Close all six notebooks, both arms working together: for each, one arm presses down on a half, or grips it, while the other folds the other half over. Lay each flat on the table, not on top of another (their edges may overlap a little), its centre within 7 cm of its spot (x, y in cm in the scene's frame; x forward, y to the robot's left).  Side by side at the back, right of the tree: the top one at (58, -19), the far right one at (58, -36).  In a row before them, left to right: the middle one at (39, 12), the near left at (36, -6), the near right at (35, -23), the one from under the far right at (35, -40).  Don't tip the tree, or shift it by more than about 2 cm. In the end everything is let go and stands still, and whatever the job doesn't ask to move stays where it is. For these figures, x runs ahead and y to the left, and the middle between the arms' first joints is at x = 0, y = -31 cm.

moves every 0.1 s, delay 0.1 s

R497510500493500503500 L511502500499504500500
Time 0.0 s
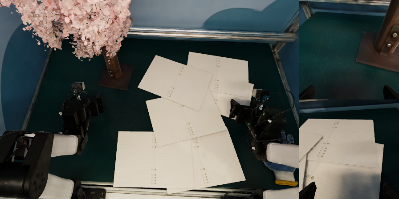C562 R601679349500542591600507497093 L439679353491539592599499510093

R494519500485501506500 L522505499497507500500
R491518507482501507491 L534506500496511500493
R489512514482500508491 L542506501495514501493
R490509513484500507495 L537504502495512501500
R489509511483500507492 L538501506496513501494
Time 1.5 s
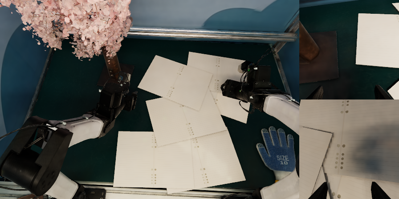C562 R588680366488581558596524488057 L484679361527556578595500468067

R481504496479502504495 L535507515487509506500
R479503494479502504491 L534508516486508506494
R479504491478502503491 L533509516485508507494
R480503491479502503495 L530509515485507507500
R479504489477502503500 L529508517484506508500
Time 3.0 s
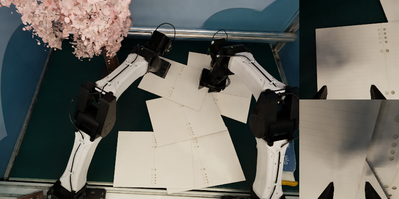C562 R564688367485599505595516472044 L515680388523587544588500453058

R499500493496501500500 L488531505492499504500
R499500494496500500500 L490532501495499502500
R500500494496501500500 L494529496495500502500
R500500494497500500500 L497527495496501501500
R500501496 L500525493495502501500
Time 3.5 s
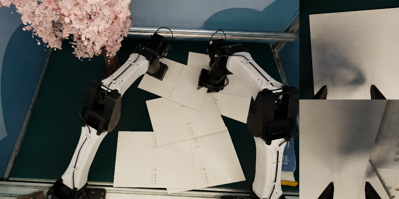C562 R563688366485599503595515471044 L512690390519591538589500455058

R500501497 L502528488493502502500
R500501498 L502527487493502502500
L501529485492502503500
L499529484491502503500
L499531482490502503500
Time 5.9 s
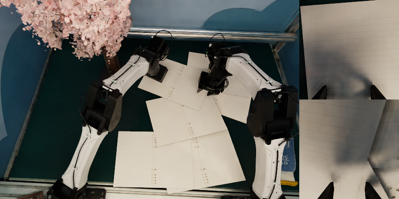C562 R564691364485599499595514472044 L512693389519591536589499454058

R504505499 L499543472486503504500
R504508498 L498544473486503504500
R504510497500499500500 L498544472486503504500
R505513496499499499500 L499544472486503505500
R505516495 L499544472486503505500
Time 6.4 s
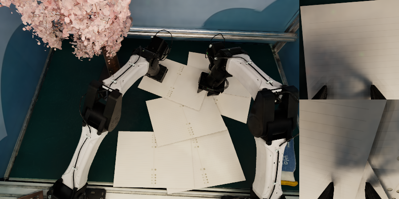C562 R564691364485599500595514472044 L512693389520591536589499454058

R506517494497500499500 L498543473486503505500
R506517494 L498543473486503505500
R506517494497500499500 L499543472486503505500
R505517494497499499500 L498543473486503505500
R505517494497499499500 L499543473486503505500
R506517494497500499500 L499543473486503505500
R506517494497500499500 L498543473486503505500
R506517494497500499500 L499543473486503505500
R506517494497499499500 L498543473486503505500
R502519493496499499500 L498543473486503505500
R498521492495499499500 L499543473486503505500
R492520494496498500500 L499544472486503505500
R486519496497498501500 L498543473486503505500
R488519497497498501500 L498543473486503505500
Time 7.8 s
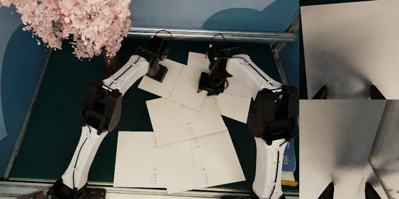C562 R564691364485599500595514472044 L512693389520591536589499454058

R484519499498498502500 L499543473486503505500
R480518500499497503500 L499543472486503505500
R479518501499497504500 L499544472486503505500
R478516502500497505500 L498543473486503505500
R479514502500497506500 L498543473486503505500
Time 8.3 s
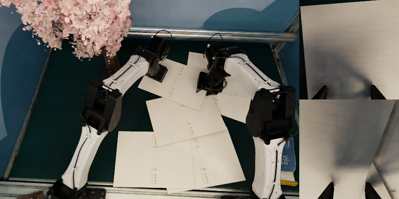C562 R562691364485599500595514473044 L512693389520591536589499454058

R479512502500498506500 L499543473486503505500
R479511504501498506500 L498544472486503505500
R477509505502497507500 L498543473486503505500
R477509505502497507500 L499544472486503505500
R477509505502497507500 L499543473486503505500
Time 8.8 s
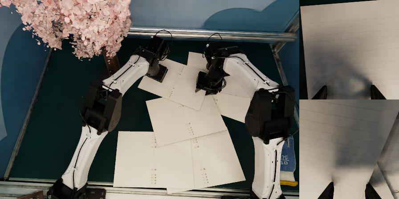C562 R562691365485599500595514473044 L512693389520591536589499454058

R477509505502497507500 L498544473486503505500
R477509505502497507500 L498543473486503505500
R478509505502497507500 L498544473486503505500
R478509504502497507500 L499543472486503505500
R477509505502497507500 L498544473486503505500
R477509505502497507500 L498544473486503505500
R475499510505497509500 L499543473486503505500
R473489515509497511500 L499543472486503505500
R472484519514499510500 L498543473486503505500
R472479523519500509500 L498544472486503505500
R472473523526501507500 L498543473486503505500
R471467523531502505500 L498544473486503505500
R471464518531506505500 L499543473486503505500
R471461514528509506500 L499544472486503505500
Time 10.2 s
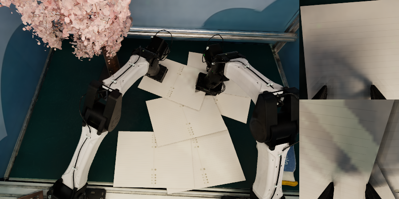C562 R561690365490598515595514471044 L512693389520591536589499454058

R472460510520512508500 L499543472486503505500
R473462506513513510500 L499543473486503505500
R473462505508510511500 L499543473486503505500
R473461504506506512500 L499543473486503505500
R469455511508501511500 L499543473486503505500
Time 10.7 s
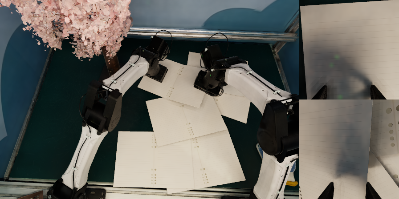C562 R560683365494596526589517458044 L512693389520591536589499454058

R465451518511498509500 L499543473486503505500
R467455525518499506494 L499543473486503505500
R472462530525501504494 L499543473486503505500
R481473526526504500494 L498543473486503505500
R494474522526507497500 L494543475486502506500
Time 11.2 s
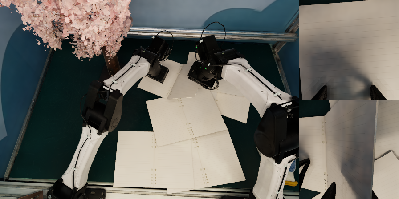C562 R550674371490592539589526462037 L514693388521591535588498453058

R500469522528509495495 L491543476486501506500
R501463523530510495500 L490543477486501506500
R499461524531510495493 L490543477486501506500
R498460524531510495495 L490543477486501506500
R498462524531511495491 L491543477486501506500
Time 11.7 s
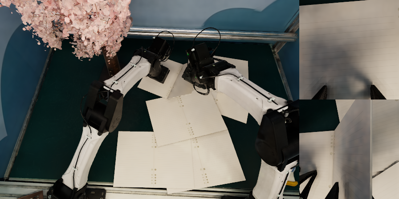C562 R549671375502581559589526462028 L514693388521591535588498453058

R495466522530510495493 L491543477486501506500
R492472520527509496490 L491543477486501506500
R490480517523507497493 L491543477487501506500
R492489512516505498493 L491543477487501506500
R495497507510504498500 L490543477486501506500
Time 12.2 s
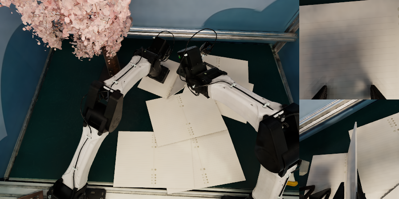C562 R545662381510562578588531464014 L514693388521591535588498453058

R500503504506503498500 L490538481488500505500
R502505502503503498500 L489532485490500505500
R504507501502502498488 L489526490492499504500
R504507500501502497488 L490520493494499503500
R504507500501502498500 L492516496496499503500
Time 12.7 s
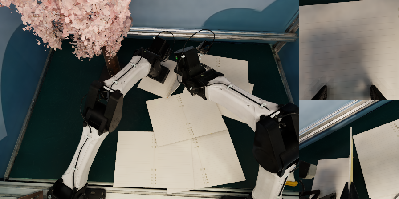C562 R544661382512559580588531464003 L514693388521591535588498452058

R503506500502502499500 L491513498497499503500
R502506500502502499500 L491510500498499502500
R502506501502503499499 L492508501
R502506501502503500499 L492506503499498501500
R502506501502503500499 L491503505500498501500
R502506501502503499499 L491501506501498501500
R502506501502502499498 L491499507
R502506501502502500498 L492500507
R502506501502502500498 L494500506
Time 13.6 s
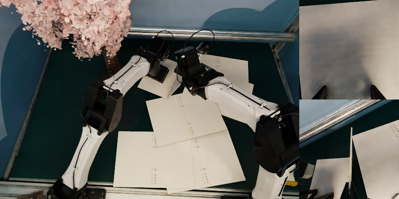C562 R544661382512559580588530464003 L513693388521591535588498453058

R502506501502502500498 L496500505
R502506501502502499498 L496500505
R502506500502502499498 L496500504
R502506501502503500498 L496500504
R502506501502503500498 L496502503
R502506501502502500498 L496504502
